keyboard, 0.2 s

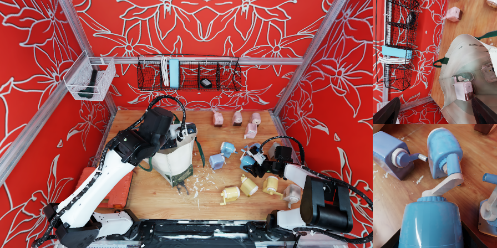R 329 816 432, -57 65 50, 67 2 75, 59. L -61 511 433, 21 54 81, 18 80 -58, 91. Camera 880, 0 76 65, 100 0 0

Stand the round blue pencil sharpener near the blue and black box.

R> f6 x40 L> a13 f9 w21 k3 e4 j7
